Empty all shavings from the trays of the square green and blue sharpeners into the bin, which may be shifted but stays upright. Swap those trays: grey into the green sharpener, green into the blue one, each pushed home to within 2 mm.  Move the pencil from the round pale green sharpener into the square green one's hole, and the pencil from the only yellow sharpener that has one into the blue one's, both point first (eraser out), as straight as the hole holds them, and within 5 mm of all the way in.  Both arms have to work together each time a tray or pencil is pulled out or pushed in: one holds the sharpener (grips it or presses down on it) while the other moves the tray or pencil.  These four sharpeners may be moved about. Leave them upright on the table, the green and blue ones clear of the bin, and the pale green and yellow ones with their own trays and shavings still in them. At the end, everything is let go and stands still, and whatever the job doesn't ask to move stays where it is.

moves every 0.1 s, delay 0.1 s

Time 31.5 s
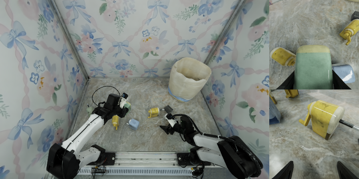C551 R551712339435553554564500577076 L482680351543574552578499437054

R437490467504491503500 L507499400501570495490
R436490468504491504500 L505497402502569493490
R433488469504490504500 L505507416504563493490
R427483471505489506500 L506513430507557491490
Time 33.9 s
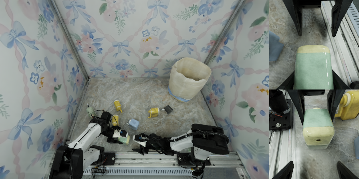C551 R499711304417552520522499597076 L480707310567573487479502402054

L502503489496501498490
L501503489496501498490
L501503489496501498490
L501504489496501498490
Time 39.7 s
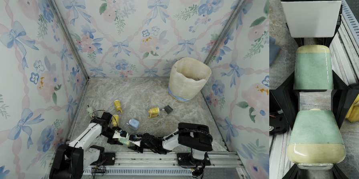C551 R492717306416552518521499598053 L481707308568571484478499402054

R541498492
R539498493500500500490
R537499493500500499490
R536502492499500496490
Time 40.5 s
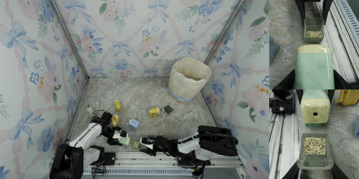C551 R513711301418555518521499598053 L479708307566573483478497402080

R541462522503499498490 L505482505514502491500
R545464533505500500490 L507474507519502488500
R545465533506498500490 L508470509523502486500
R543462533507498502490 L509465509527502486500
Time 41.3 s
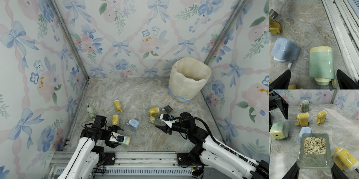C551 R539679332419539543541486590053 L479696311572569512481537409080

R537450535513498504490 L515474519511509491500
R538450537513499503490 L517479526500512492500
R538452538513500502490 L519479531497514492500
R539450539513501502490 L521479535493515492500
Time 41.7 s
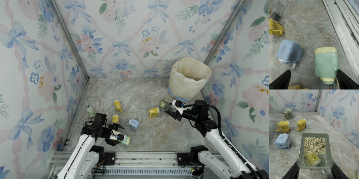C551 R555663350423530556551475583053 L480695314572569507477533408080

R539449539514502501490 L521480536490515493500
R540447541515503501490 L521480538488515495500
R541447542515504500490 L520481535486515497500
R541447543515505499490 L520480535488514498500
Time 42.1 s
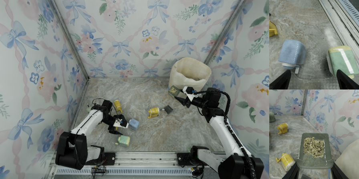C551 R571648367430523567559466573053 L483694326568571483466511407080

R542445544516506499490 L519483534488513500500
R542445544516507498490 L517487531493510500500
R543446545515507498490 L515490527497508499500
R544446546516508496490 L511490514500505497500
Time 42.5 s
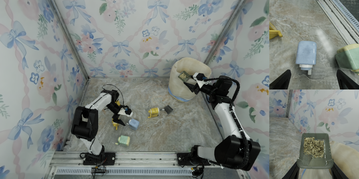C551 R588630386439512578566454559053 L488692339561571465455495411080

R545446547518508494490 L509490507501503495500
R545452544527508481490 L507491502502502494500
R545457542535508469490 L508492502503502494500
R540471534542508454490 L508492504503502494500
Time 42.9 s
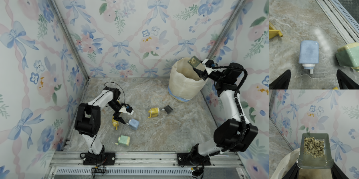C551 R601617400445503584565438544053 L488692340560571463454493412080

R536481528547508444490 L508492505504502494500
R530490522548508439490 L508492505503501494500
R528493520548509436490 L507494503502500495500
R525495517545509439490 L506496502501500496500
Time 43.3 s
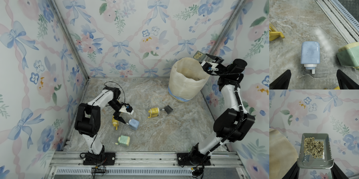C551 R612613411450493586526404507053 L489691341561571464452496412080

R524496516542510443490 L504497502501500497500
R519497511532508456490 L503498502
R515498509523506468490 L501499502
R509497504514504481490
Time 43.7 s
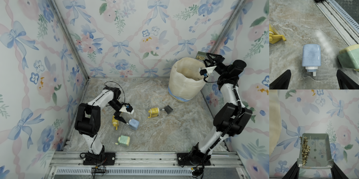C551 R619615417451487586477407473053 L490690341563569464452498412080

R506495500509502488490
R504495499505501493490
R504497499503501496490
R504497499502501497490
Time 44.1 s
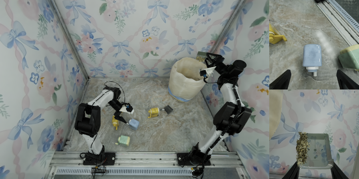C551 R620614417451485586466413465053 L490690341563569464452498412080

R504500499
R503500499
R502500500
hold
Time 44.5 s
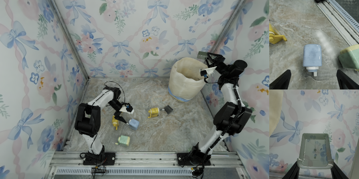C551 R621614417452485586464414465053 L490690341563569464452498412080

hold
hold
hold
hold
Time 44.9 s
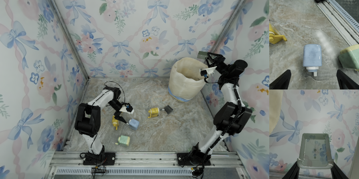C551 R621613417452485586463414464053 L490690341563569464452498412080

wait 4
R496502497490497514490
R492504494480495527490
R485505487467493545490
R478503480458491557490
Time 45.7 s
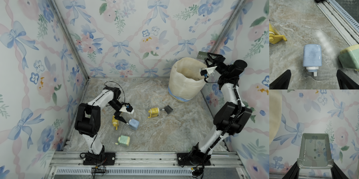C551 R621615417452487587476407472053 L490690341563569464452498412080

R471497472454492564490
R466491467453492566490
R461496464453493564490
R460505463452494562490
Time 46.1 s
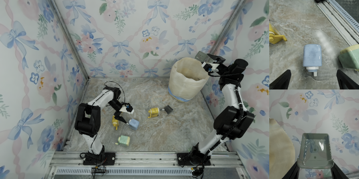C551 R615614411451494587532406512053 L490690341563569464452498412080

R455525457457494549490
R450539453462493538490
R447552449470493524490
R446555448477492514490
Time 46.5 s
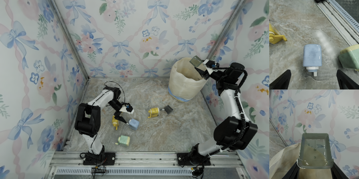C551 R601621399446505584566440546053 L490690341563569464452498412080

R448557449481493508490
R450557450483494505490
R451558451484495503490
R453559451484495502490
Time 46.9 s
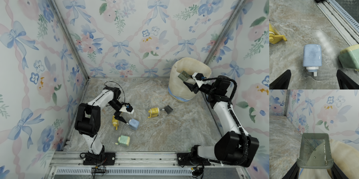C551 R584639383437516576565457563053 L490690341563569464452498412080

R454560452484496502490 L506513503503499499500
R456560453484497501490 L513525507505499499500
R456560454485498501490 L517537503504498499500
R458559456486499500490 L520542498
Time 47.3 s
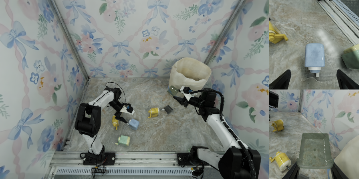C551 R567658367431527567560469574053 L492693342563570466452502413080

R459556458487501500490 L517541494499498500500
R460552461489502501490 L515538493497498500500
R459549463491503502490 L509526494496498500500
R460546466492503502490 L505516494496498500500
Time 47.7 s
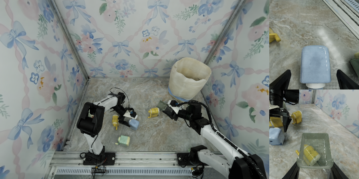C551 R550678351427539556553481582053 L496704339563570466451502413080

R458544467492503503490 L503509496497499500500
R457542468492504504490 L502507495496499500500
R459544467491503503490 L502507494496499500500
R462542467492503503490 L502507494496499500500
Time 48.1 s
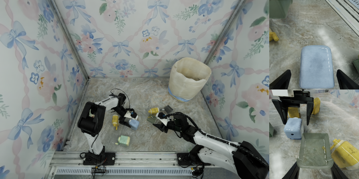C551 R532700333425551542546493589053 L497705339563570467452502412080

R472529478495503503490 L502507494496499500491
R479519486497503504490 L501507494496499500491
R486507498501504505490 L501506495496499500489
R488504501502503506490 L501504497497500500494
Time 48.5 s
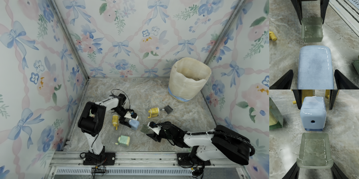C551 R525712325426557537544499590053 L497707339563570466452500412071

R491506500501502504490 L502502498498500499470
R493508499501502502490 L502501499499500499473
R496502499501502502490 L501500500500500499486
R497496500502502503490 L501500499500500499487
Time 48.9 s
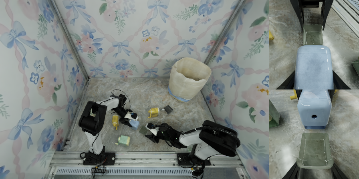C551 R522717325427558537545499589053 L497708338562570465452498412054

R499495501501501503490 L501500499500500499487
R499495500501501503490
R499495500501501503490
R499495500
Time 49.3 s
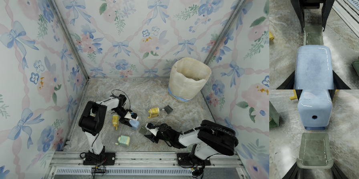C551 R522716325427557538545500589053 L497708338563570465452498412054

R500497500
R501498499
R502500498
R502502498
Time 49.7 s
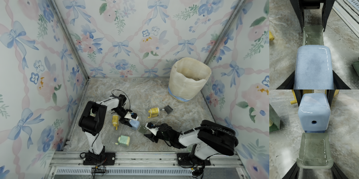C551 R521715326426555538546500589053 L497708338563569465453498412054

R502501499
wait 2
R500501499
R500502499500500499490
R498503500
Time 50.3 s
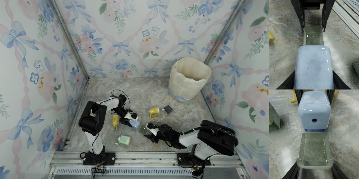C551 R522716325426555538546500589053 L498708338563569465453499412054

R497505501499499498490
R496505502
R494504503
R490501505
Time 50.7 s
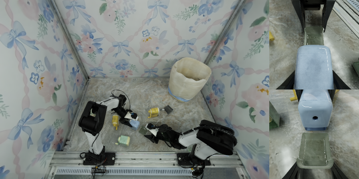C551 R522717325427556538546500589053 L498708338563569465453499412054

R488501506
R489499506
R490498505500499500490
R492498503
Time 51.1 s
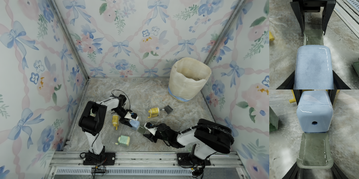C551 R520717326427556538546500589053 L498708338563569465453499412054

R491498503501499501490
R491497503
R491497503
R492496504
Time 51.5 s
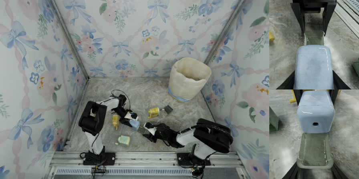C551 R519717326426556538546500589053 L498708338563569465453499412054

R493497504
R494497504
R494497504
R494497504
R495497503
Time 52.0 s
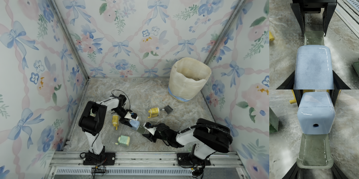C551 R518717327426556538545500589053 L498708338563569465453499412054

R496497502
R497497501
R498497501
R498497501
R498497501
R498497501
R499498501
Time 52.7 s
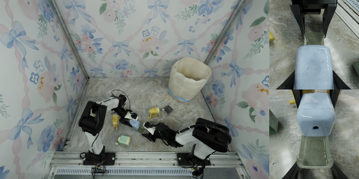C551 R517717327426556538545500589053 L498708338563569465453499412054

R499498501
R499498501
R499498500
R499498500
R499498501
R499498501
R499498501
R499498501
R499498501
R497498501
R495497501
R494498502
R493498502
R492498503
R492499502
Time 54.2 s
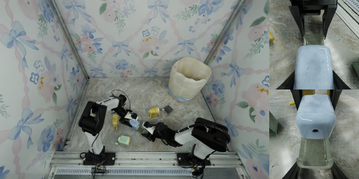C551 R516716328426556538545499589053 L498708338563569465452498412054

R490500504
R488500506
R486500507
R485500507
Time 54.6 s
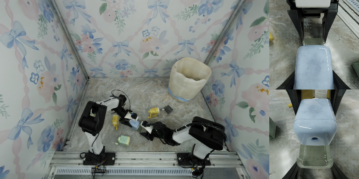C551 R513716330426555538545499589053 L497708338563569465452498412054

R486501506
R486501505500500501490
R488501505
R489501504
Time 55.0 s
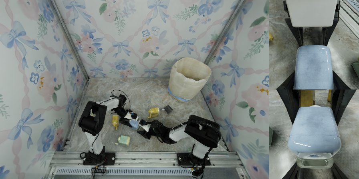C551 R508716332426555538545498589053 L497708338563569464452498412054

R490501504
R491501504
R494501502
R495501501
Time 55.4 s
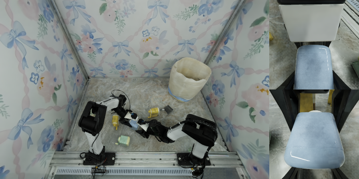C551 R506716333425554538545498590053 L497708338563569465452498412054

R495501501
R496501501
R496501501
R496501501
R496501501
R496501501
R496501501
R496501501
R496501500
R496501500
R496501500
R496501500499500501524
R496501500499500501524
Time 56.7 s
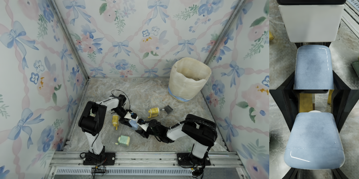C551 R505716334425554539545498589056 L497708338563569465453498412054

R498502500499500500517 L501500500500500499528
R506511495497500497500 L501500501500500499528
R518508489497500495500 L501483501506500497519
R528504484497500494500 L502466502512500494500
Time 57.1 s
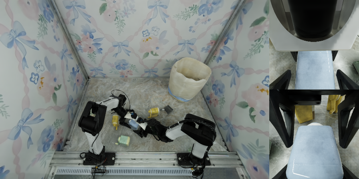C551 R503714335423551540545499589076 L498708338563569466452500412080

R541497483497501495500 L501448503518500492500
R546488487498501497500 L500438505523499490500
R558492502498505498500 L495449497517498493500
R569502514498509497500 L490463490509496496500
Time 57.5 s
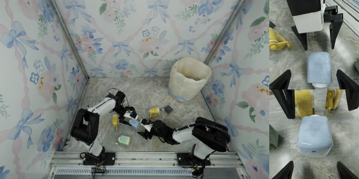C551 R513710332424550541547499588076 L499694339568570479453521414080

R577512519496511496500 L480483476498493500500
R578516517495510495500 L472495466490491502500
R575513516496509496500 L462501454484487503500
R572510515497508497500 L456500448482485504500
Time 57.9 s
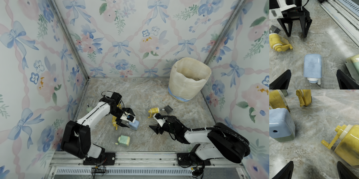C551 R537708343433550554563500578076 L494688332570570483456524414080

R571511513497508498500 L454499442481484503500
R569511513496508499500 L455498440481484503500
R565512512496508499500 L464501454484487502500
R560510511496507499500 L473503467486490501500
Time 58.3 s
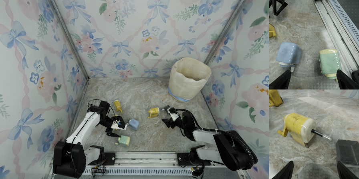C551 R563708354445549568577499563076 L479689317570570486471509405080

R544509508496505500500 L485503481490495500500
R531506506497503500500 L491501488494497500500
R512506499497499500500 L496499491496499500500
R502506494496497501500 L497499493497499500500
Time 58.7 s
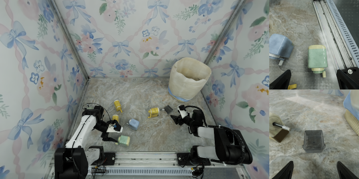C551 R580709360455550574585498553076 L475690312570569484477502403080

R498506492496497501500 L497499494497499500500
R498507492496497501500 L497499495497498500500
R499507492496498501500 L497499496
R499507492496498501500 L498499497
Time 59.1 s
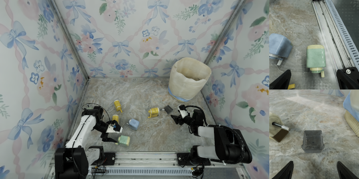C551 R580709360454550573584498554076 L474690311571569484477500403080

R499506493496498501500 L499499498
R499504495497498501500
R499502497
hold
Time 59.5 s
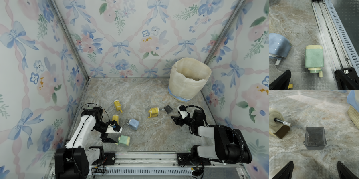C551 R580711358452552571583501556076 L474690310571569483478499402080

hold
R500498501
R500498501
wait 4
R498499511503502499500 L505510507506499500500
R495499520506502499500 L510520513511497500500
